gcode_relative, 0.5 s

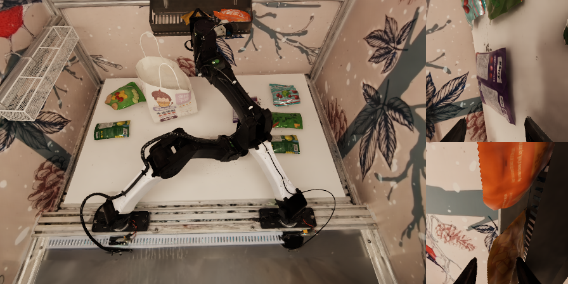R 627 1 406, 99 7 15, 15 -1 -99, 43. L 396 -186 51, 90 -24 -37, -36 9 -93, 60. Camera -182 -43 855, 52 0 -85, -2 -100 -2

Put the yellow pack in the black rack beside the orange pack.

T1 G91 G1 X-0.4 Y-0.1 Z0.1 A0.0 B0.0 C0.0 S45.8
T2 G91 G1 X-0.1 Y0.2 Z-0.3 A0.0 B0.0 C0.0 S60.1
